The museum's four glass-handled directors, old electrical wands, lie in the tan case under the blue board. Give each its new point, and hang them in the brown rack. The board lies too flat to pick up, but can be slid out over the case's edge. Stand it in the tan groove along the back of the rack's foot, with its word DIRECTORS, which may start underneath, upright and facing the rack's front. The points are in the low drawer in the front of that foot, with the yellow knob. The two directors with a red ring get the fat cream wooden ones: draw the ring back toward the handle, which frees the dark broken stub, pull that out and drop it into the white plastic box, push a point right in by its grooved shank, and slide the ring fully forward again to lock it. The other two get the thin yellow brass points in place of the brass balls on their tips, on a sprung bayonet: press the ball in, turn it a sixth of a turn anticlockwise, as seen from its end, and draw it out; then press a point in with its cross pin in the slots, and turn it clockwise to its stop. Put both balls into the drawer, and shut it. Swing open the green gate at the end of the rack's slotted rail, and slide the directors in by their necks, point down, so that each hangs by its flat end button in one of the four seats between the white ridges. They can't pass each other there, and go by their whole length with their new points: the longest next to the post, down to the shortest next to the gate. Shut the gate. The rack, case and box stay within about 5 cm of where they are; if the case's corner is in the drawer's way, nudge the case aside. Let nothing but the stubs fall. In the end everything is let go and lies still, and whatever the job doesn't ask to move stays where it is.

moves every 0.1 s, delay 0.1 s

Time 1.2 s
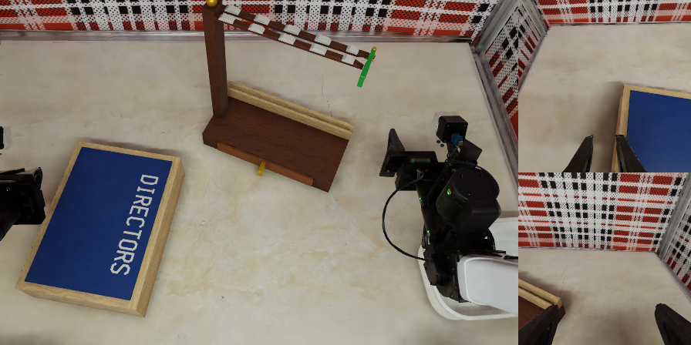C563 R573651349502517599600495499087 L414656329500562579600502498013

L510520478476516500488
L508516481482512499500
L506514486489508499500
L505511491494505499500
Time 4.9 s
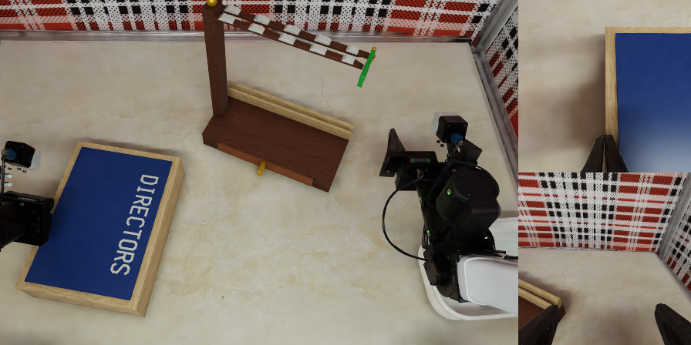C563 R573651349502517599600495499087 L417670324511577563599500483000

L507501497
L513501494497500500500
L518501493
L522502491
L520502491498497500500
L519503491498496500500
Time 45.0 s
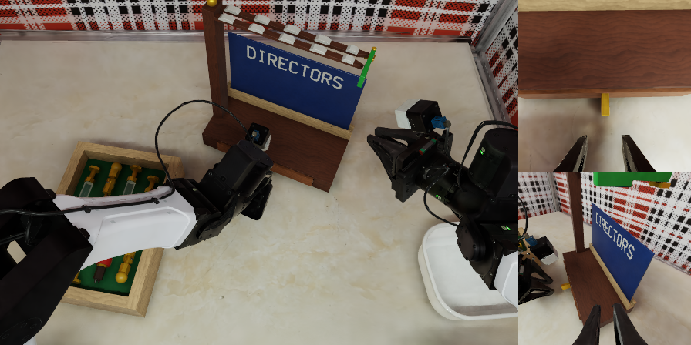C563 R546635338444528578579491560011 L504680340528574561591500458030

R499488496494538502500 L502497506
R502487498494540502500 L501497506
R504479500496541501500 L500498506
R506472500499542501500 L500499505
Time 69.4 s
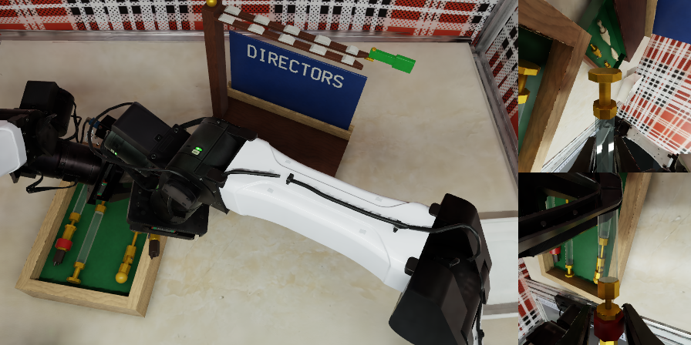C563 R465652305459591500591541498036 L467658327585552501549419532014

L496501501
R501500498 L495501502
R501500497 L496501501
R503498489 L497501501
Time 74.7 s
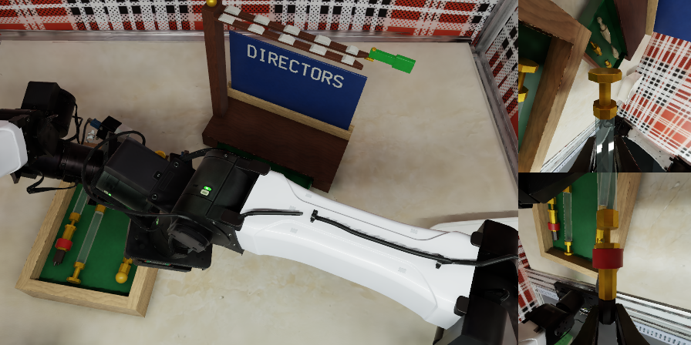C563 R468648292459591501591541497013 L466658327585552501549419532014

R501498488502499500500
R502497486502496501500
R503496483500497501500
R503495480
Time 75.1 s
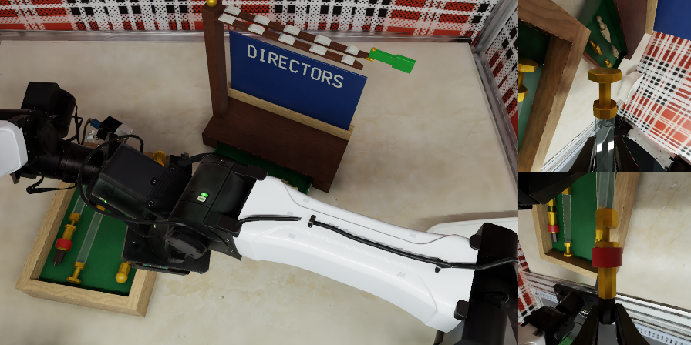C563 R468648292460592504592540497013 L466658326585552501549419532014

R504494480498498500500
R504494477498498500500
R504493475497497500500
R505492472497497501500
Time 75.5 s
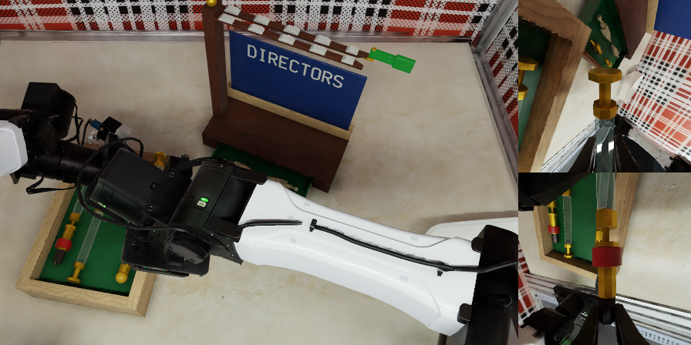C563 R468647292461592506592540496013 L466658326585552500549419533014

R505492471496496501500
R505493472496496501500 L500500502
R504494475496496501500 L500500502
R503496483497497501500
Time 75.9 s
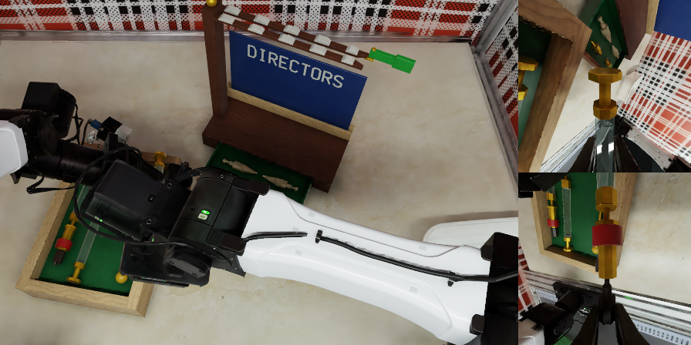C563 R468646287461592504592540497013 L466658327585552501549419533014

R503497489498498501500
R505497494 L500501497
R505497496 L500501497
R504496497 L500501497
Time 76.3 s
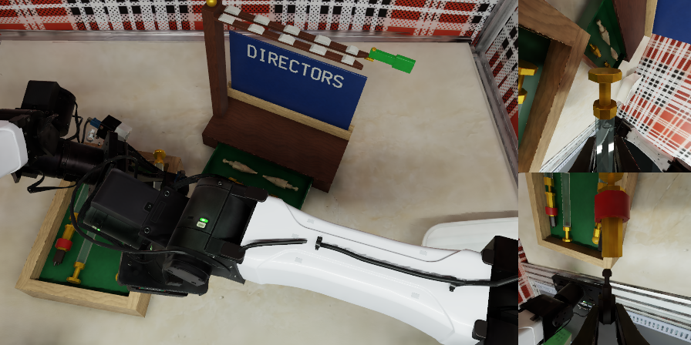C563 R468647284461592501592539497013 L466658327585552502549419533014

R502494498 L500501497
R501496498 L500501497
L500501498
hold
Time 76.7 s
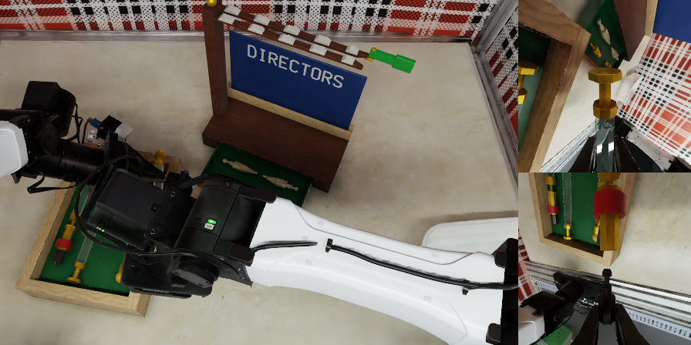C563 R469645284459591502591541498013 L466658327585552502549419532014

hold
hold
hold
hold
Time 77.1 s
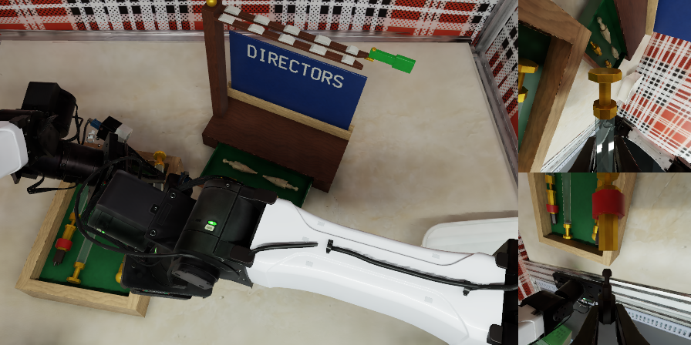C563 R469645284459591501591541498013 L466658327585552501549419532014

R513501497501500497500
R526501493502501495500
R539502496503501493500
R546500501504502492500
R548502507505503491500
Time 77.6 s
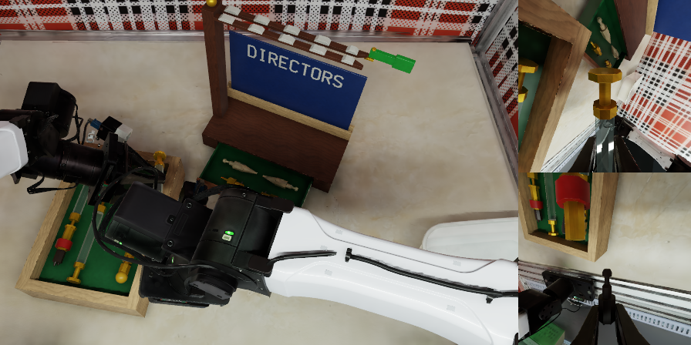C563 R478646281464593502593536498013 L466658327585552501549419532014

R535503508504502492500
R536506511504501491500
R540507511504501490500
R549509511504501488500
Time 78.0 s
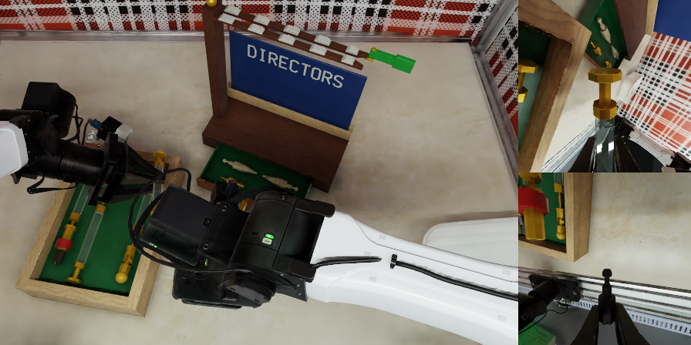C563 R488647282470595505595530496013 L466658327585552501549419532014

R553507511505501488500
R553506511506501488500
R553507510505500488500
R538505508504500490500
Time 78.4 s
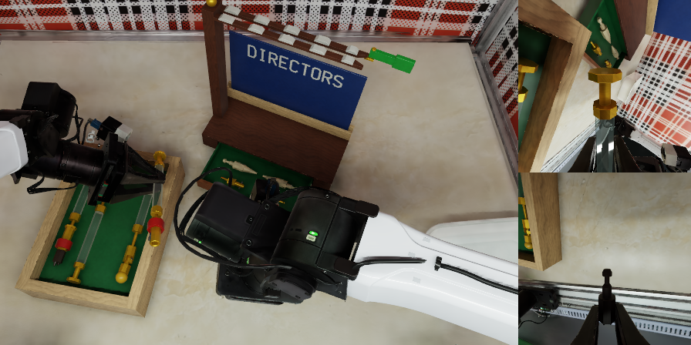C563 R501649284478597509597523495014 L466658327585552501549419532014

R538506508504500490500
R541507508504500489500
R551509509504500487500
R554507510504500487500
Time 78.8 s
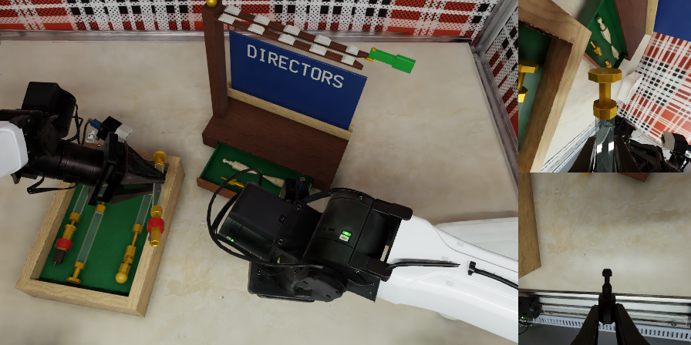C563 R514651286486598513599515493014 L466658327585552501549419532014

R554506510505500487500
R554507509504500486500
R554508508504500485500
R554508508504499485500
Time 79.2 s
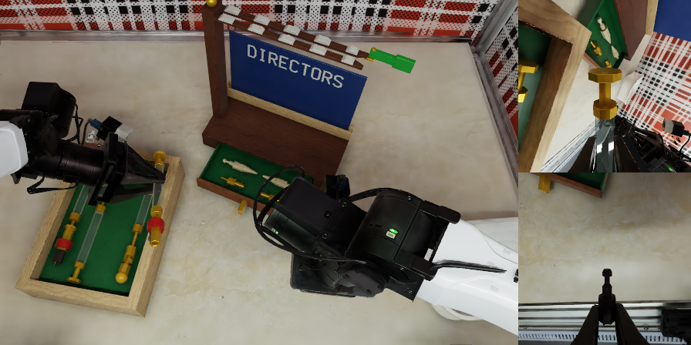C563 R529653289495598517599507491014 L466658327585552501549419532014

R554508507504499485500
R540505505502498488500
R540504505502498488500
R543505506502499488500
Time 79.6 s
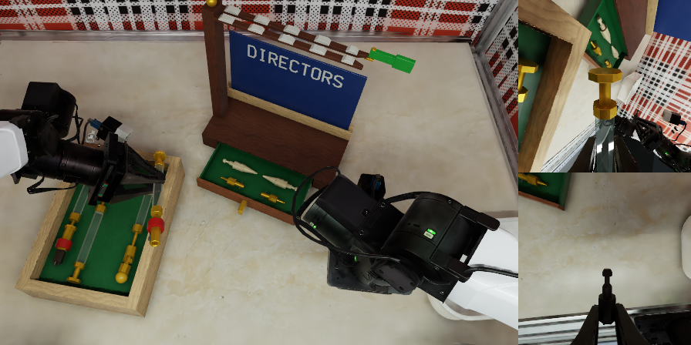C563 R541654291503598520599499490014 L466658327585552501549419532014

R551507506503500486500
R552506506503499486500
R552506506503498485500
R553506506502498485500
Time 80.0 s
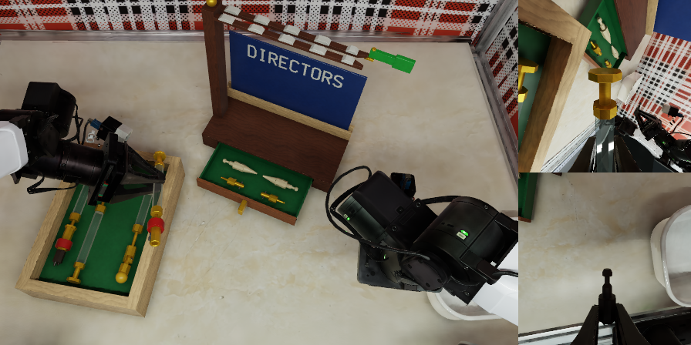C563 R553656293511597524599492486014 L466658327585552501549419532014

R538504504501497488500
R537503505501497488500
R539504507501497488500
R548506507502499487500
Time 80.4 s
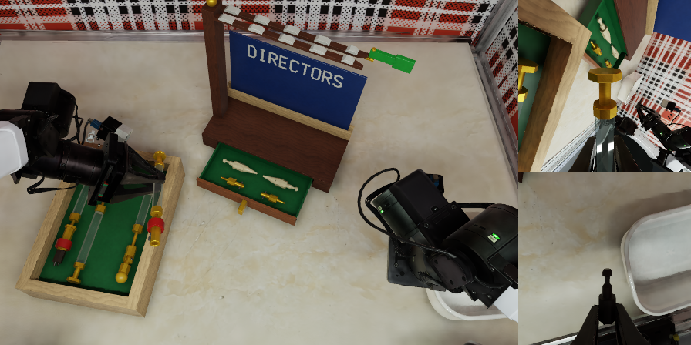C563 R565658295520595525598484485014 L466658327585552501549419532014

R551506507502498486500
R549505508502497486500
R545504509502496486500
R533502508501495489500
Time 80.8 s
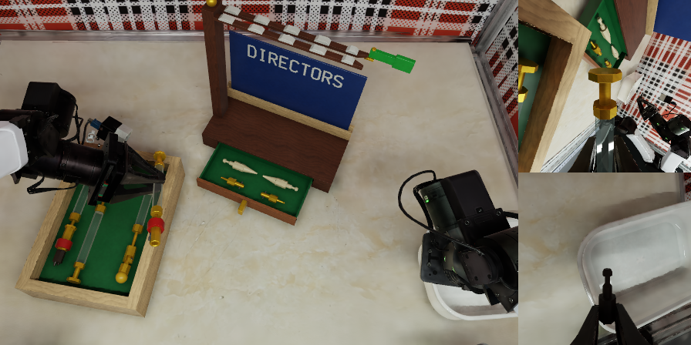C563 R582661296531591527594474479014 L466658327585552501549419532014

R528501508501495490500
R525500508500496491500
R525501506500497492500
R522501506500497493500
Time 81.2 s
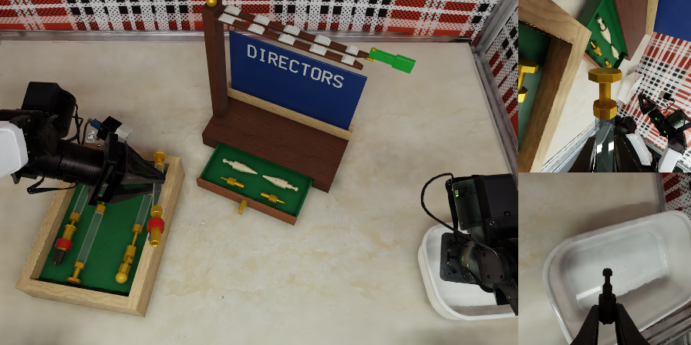C563 R590662298536589529593469480014 L466658327585552501549419532014

R519501505500497493500
R515500505500497494500
R514500504500498495500
R514500503500499495500
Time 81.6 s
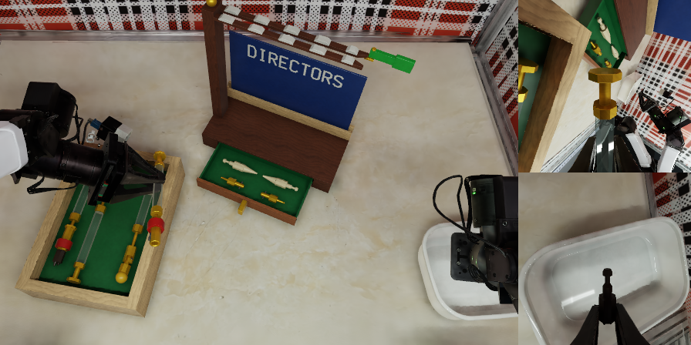C563 R594663299539587531592466481014 L466658327585552501549419532014

R514500503500499496500
R513500503500499496500
R510500502500499496500
R506500502
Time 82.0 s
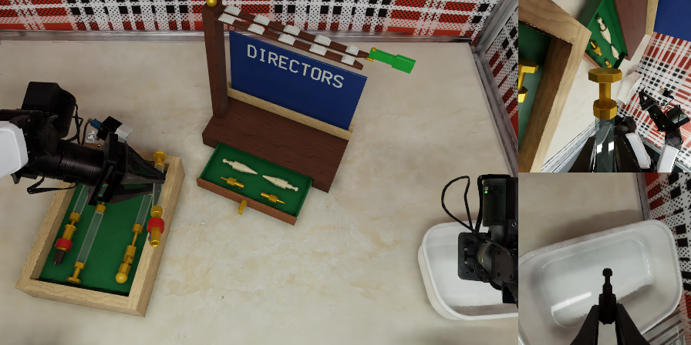C563 R597663299541586531591464481014 L466658327585552501549419532014

R504500501
R504499501
R504500501
R504500500
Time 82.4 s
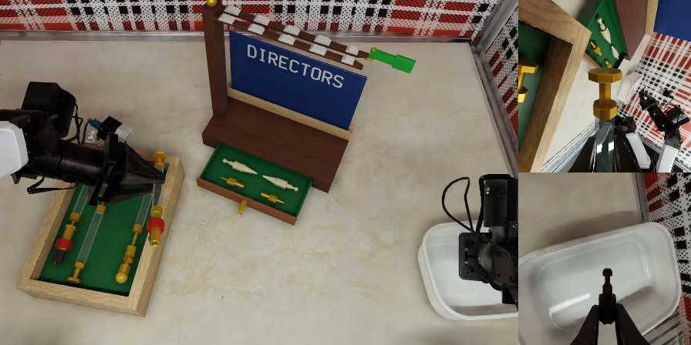C563 R597663299541585532591463482014 L466658327585552501549419532014

R504500500499500499522
R503500500499501499522
R502500500499501500513
hold
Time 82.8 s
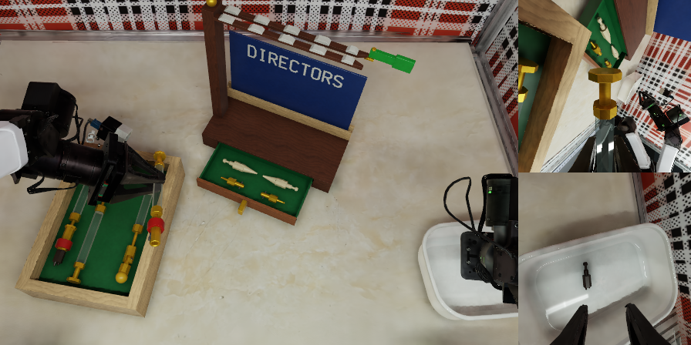C563 R598662299542585532591462481035 L466658327585552501549419532014

hold
hold
hold
hold
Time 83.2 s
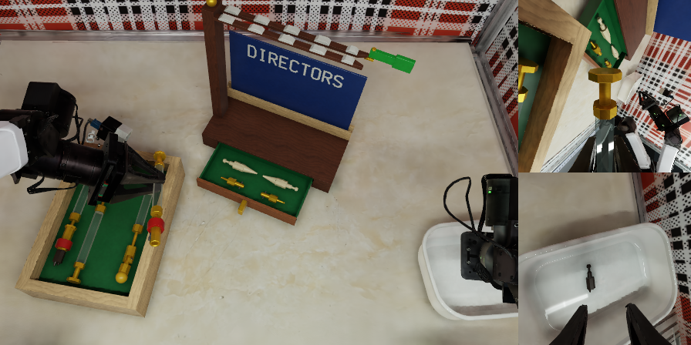C563 R598663299542585532590462481035 L466658327585552501549419532014

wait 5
R488490507499495501500
R476482512498490502500
R465487517498486503500
R460497516497486503500
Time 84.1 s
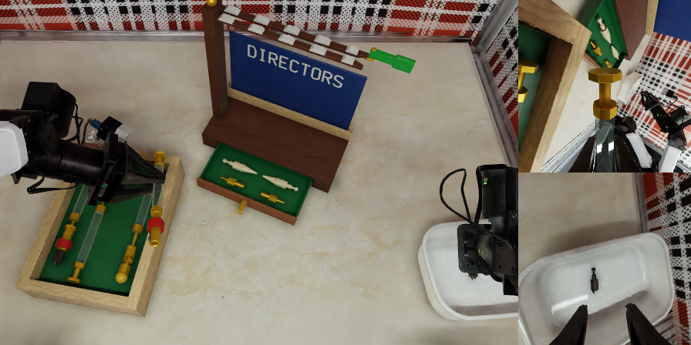C563 R593657304539585536592462490035 L466658327585552501549419532014

R460509513495486504500
R460510514495487504500
R460507517497487505500
R458504520499486505500
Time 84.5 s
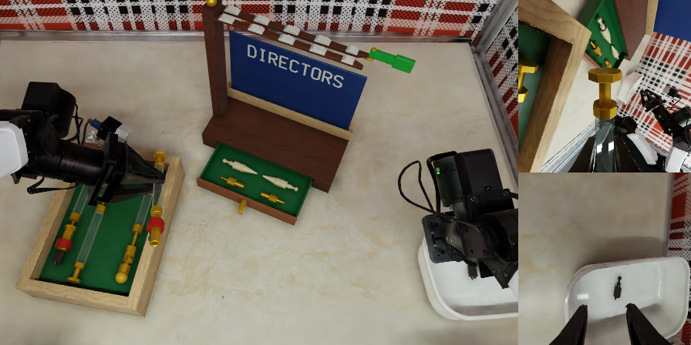C563 R582660308532588535593464507035 L466658327585552501549419532014

R457504522500485506500
R456504522500485506500
R456505522499484506500
R455504523499483506495
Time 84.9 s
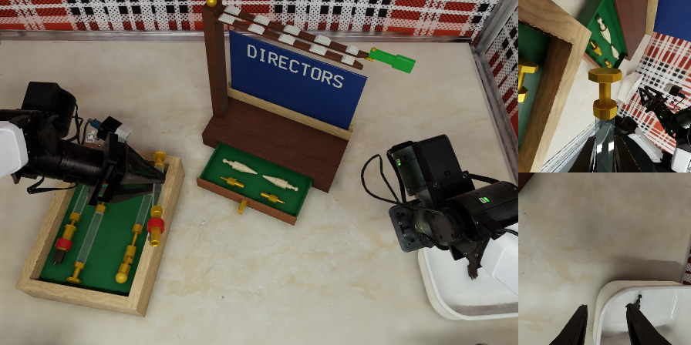C563 R567662315521590537592468524035 L466658327585552501549419532014

R454505523498482505495
R454505522498482505500
R453505521498481505500
R453505520498481505500
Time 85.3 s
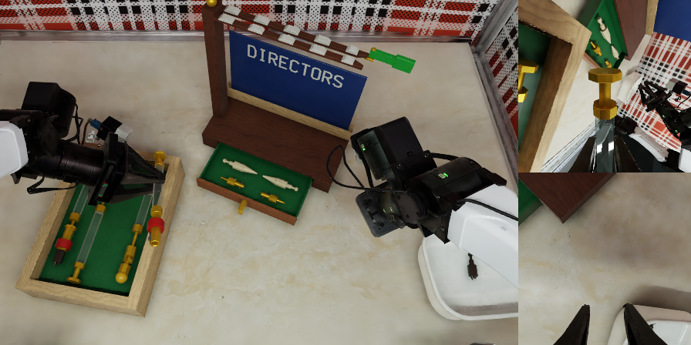C563 R554664322512592537587473540031 L466658327585552501549419532014

R453505520498481505500
R453506520498480505500
R453507519498480505500
R453507518497480505500
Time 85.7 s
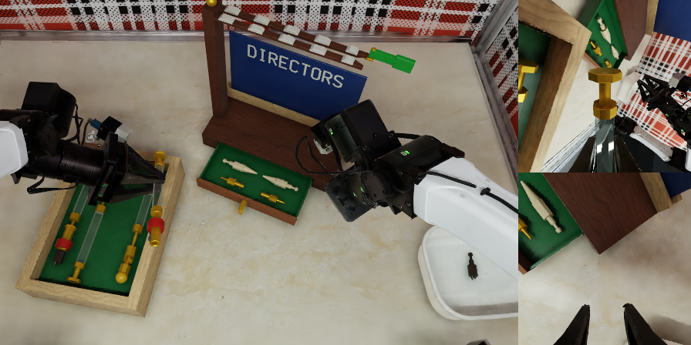C563 R541666329502593536580477555031 L466658327585552501549419532014

R452507518497480505500
R452506518497479505500
R452507516497479505500
R452508515496479505495
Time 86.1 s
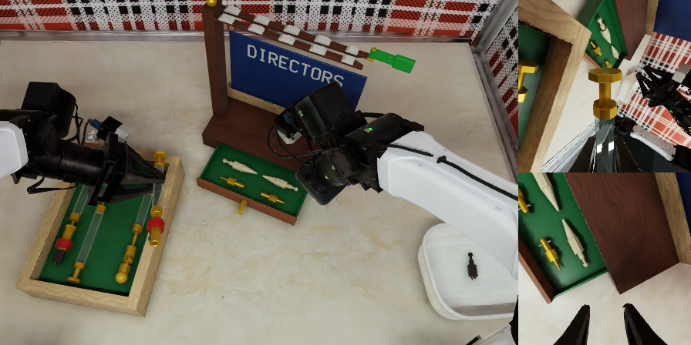C563 R530667336494594534571481567031 L466658327585552501549419532014

R452509514496479505495
R453509513495479505500
R455510510495479504500
R460511507495481503500
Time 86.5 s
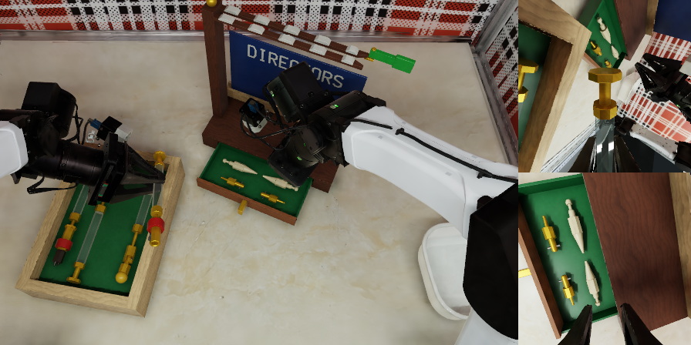C563 R515668345482594530557485580026 L466658327585552501549419532014

R465512502495483503500
R471513498494485502500
R480511494494489501500
R484513493495491501500
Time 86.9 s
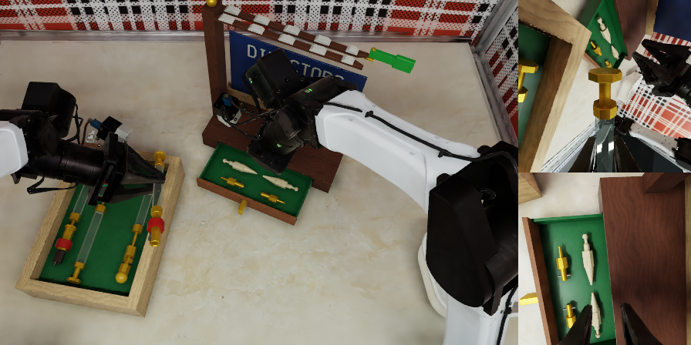C563 R506670349477594526547488587026 L466658327585552501549419532014

R488515492495493500500
R488517492496494500500
R488517493496495500500
R488516493496496501500
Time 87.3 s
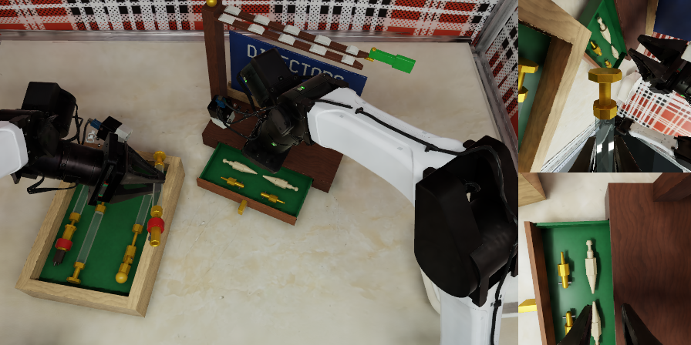C563 R505673349476594523545489589026 L466658327585552501549419532014

R488515495497496501500
R487514497498496501500
R488512497498496501500
R489509496498496502500
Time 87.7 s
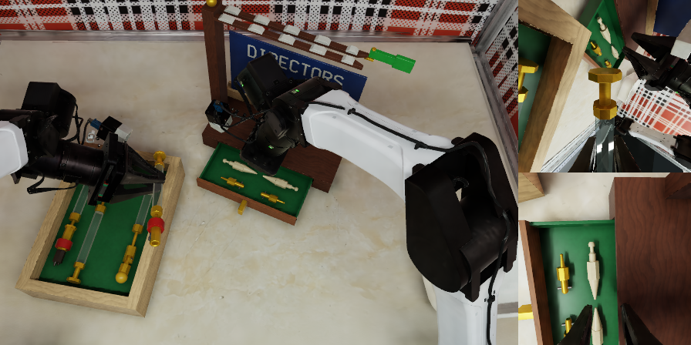C563 R504675349477595522544490589026 L466658327585552501549419532014

R490507495498496502500
R491506494498497502500
R492506494498497501500
R492507493498497501500
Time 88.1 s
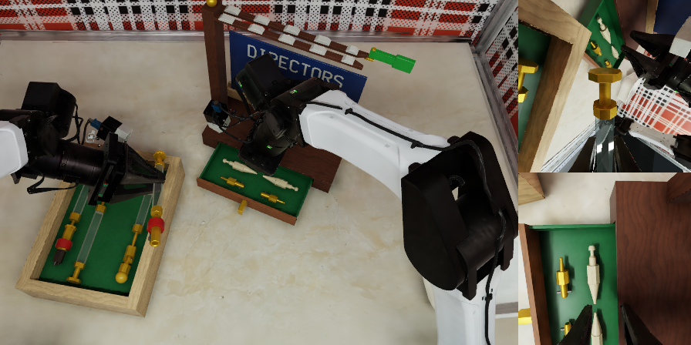C563 R503676349476594522543490590026 L466658327585552501549419532014

R493507494498497501500
R495505495
R498503497
R501502499
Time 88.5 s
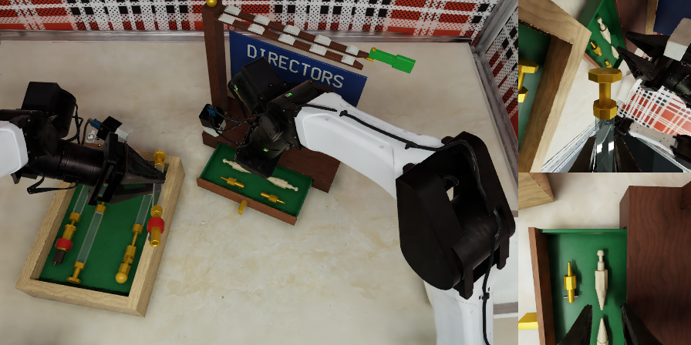C563 R501677348474594520541492591026 L466658327585552501549419532014

R501502499
R502502499
R502502499
R502502499
R502502499
R502502499
R502502499
R502502499
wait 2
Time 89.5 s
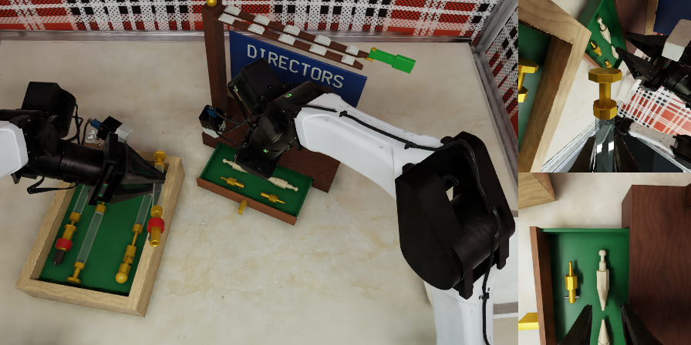C563 R501677348474594520541492591026 L466658327585552501549419532014

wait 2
R495505501500500499495
R491510502500500499495
R488512503
R488509505
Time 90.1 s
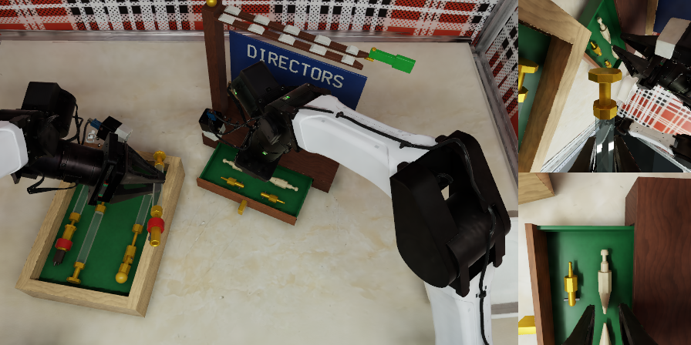C563 R501681347475595518540493591022 L466658327585552501549419532014

R488503508503500501500
R490498510504501502500
R491498510504501502500
R492500509503501502500
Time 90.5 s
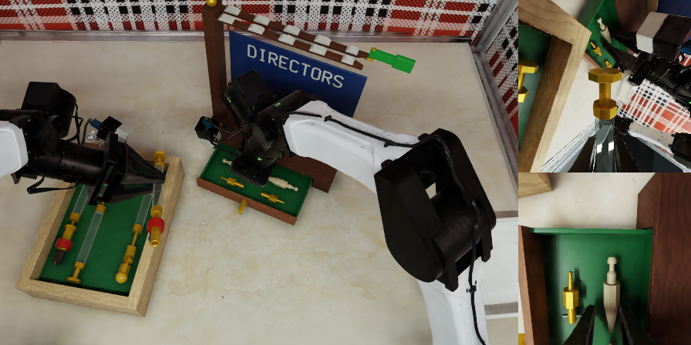C563 R499685347475595517539493592022 L466658327585552501549419532014

R492502508503501501500
R492502507
R493499506
R493499505
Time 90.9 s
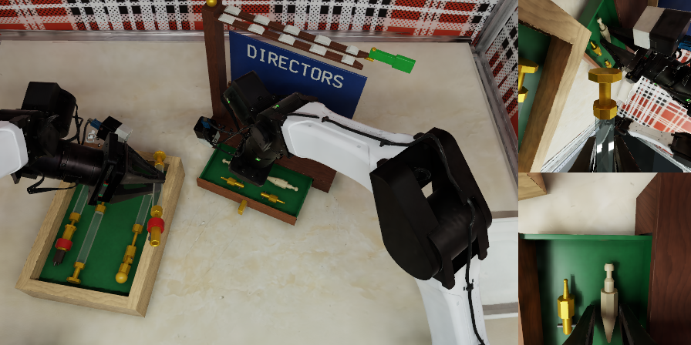C563 R498686348475595518539493592022 L466658327585552501549419532014

R494499505
R495499505
R495499504
R495499504
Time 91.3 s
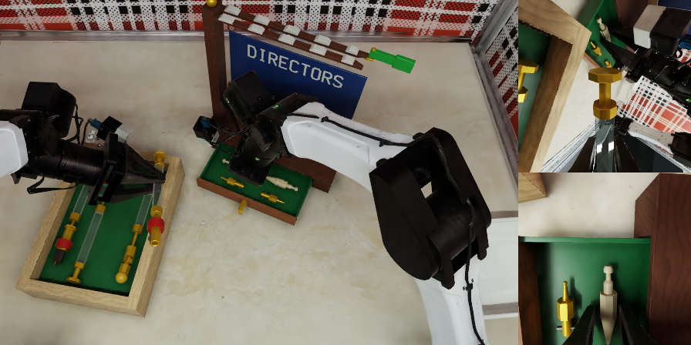C563 R498686349474595519539492592022 L466658327585552501549419532014

R496499503
R497500502
hold
hold
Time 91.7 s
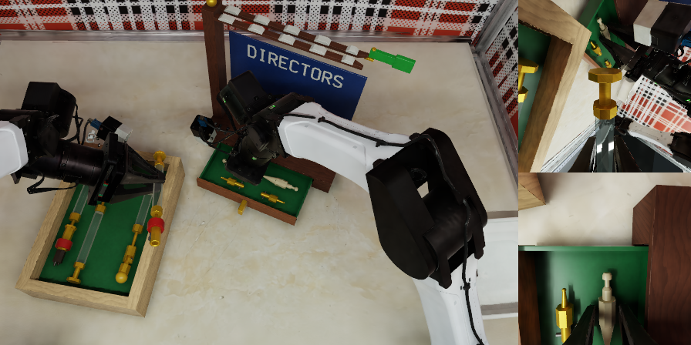C563 R496686349475595520540491591022 L466658327585552501549419532014

hold
hold
R501500500500500500495 L497500498499494502490
R501500500500500500495 L495499496499487503490
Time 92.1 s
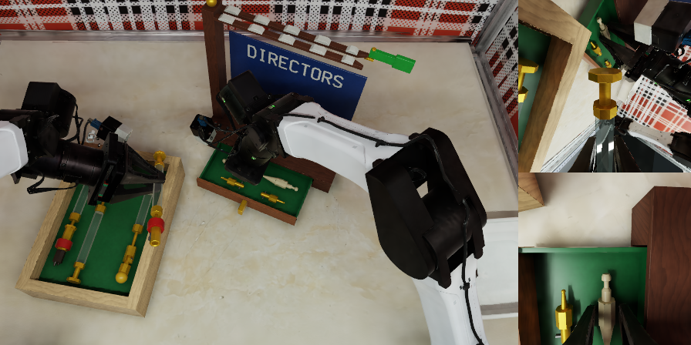C563 R496686349475595520540491591020 L466658327585552502549419533014

R501500500500500500492 L492499493499482505490
R501499500500500500493 L491497493500479506490
R501499500500500500494 L490496499501477506490
R501499500500500500495 L490499502501476507490
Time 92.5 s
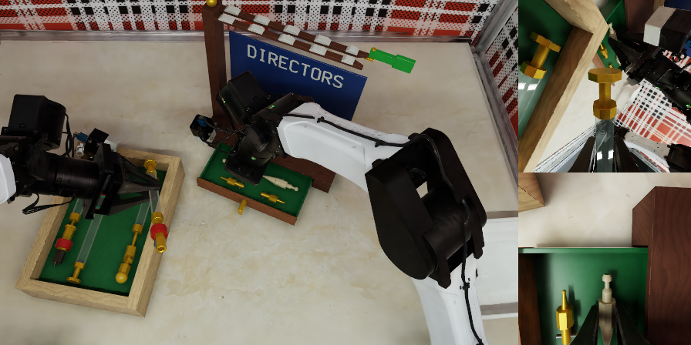C563 R496686349475595520540491591014 L464658323582556513547422542014

R501489500500500500495 L492501504500482505490
R501478500500500500506 L496501505501489503490
R500464496499501501500 L498502506502494502490
R499452492498502501500 L499503503502497502490
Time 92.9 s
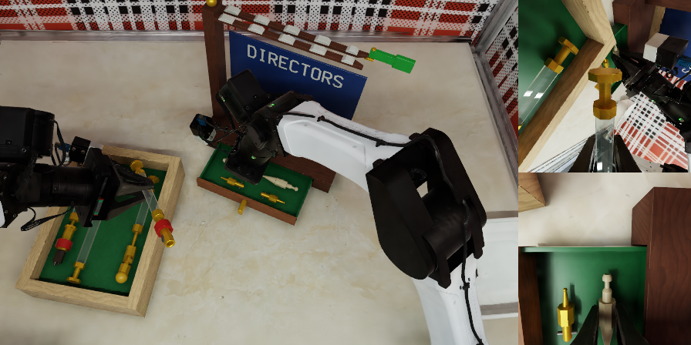C563 R496684349475595520540492591014 L462657324576560526542425551014

R500456491498503501500 L499503500
R498457477496506503500 L500502499
R496458465493509504500
R495460458491511505500
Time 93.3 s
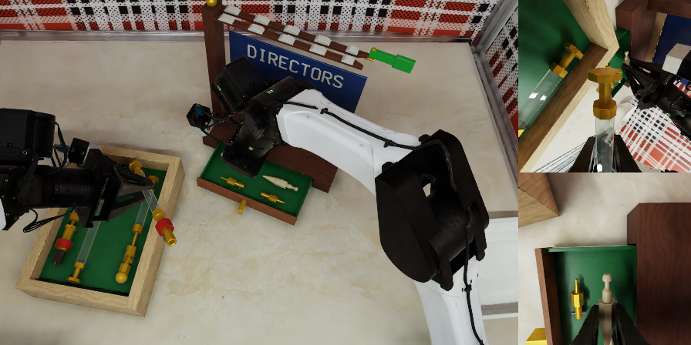C563 R496677347476596517544495590014 L462658324575561527542425552014

R494463453490512506500 L500498501
R496468450488514506500
R497470450487515506500
R496469450487515506500
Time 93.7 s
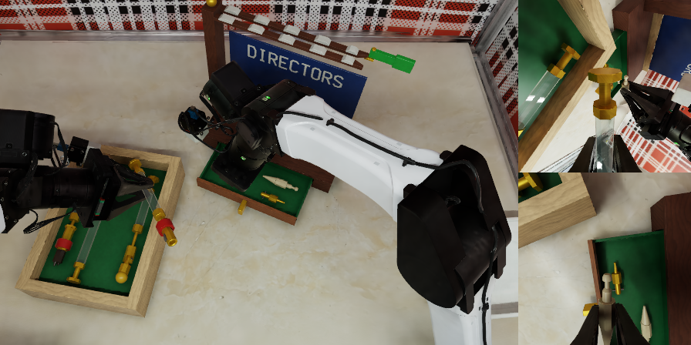C563 R493669333475596511555505584014 L462657324574561528542424550014

R496468450487515506500
R497469451487515506500
R497469450487515506500
R498470450487516506500
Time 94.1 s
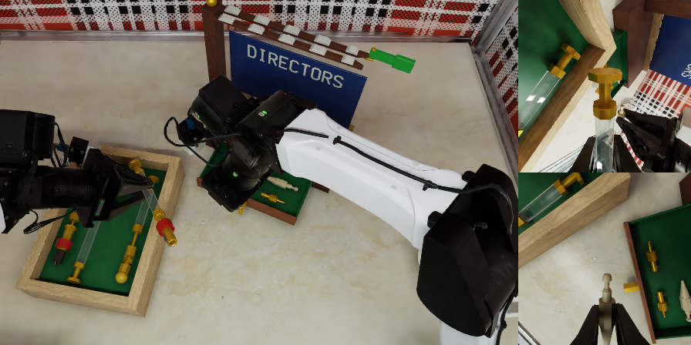C563 R490662320472596505565516574014 L462658324574561528542425550014

R498470451487516506500
R497470451486516506500
R497470451486516506500
R498472451486515506500
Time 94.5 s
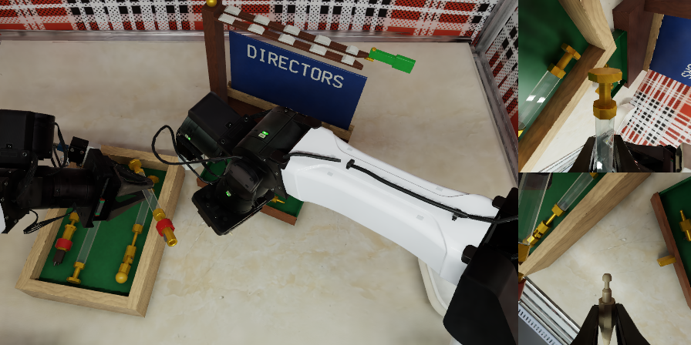C563 R488656307468595498574526562014 L462658324574561528542425550014

R499472450486515506500
R499471451486516506500
R498471453487516506500
R498472453487516506500
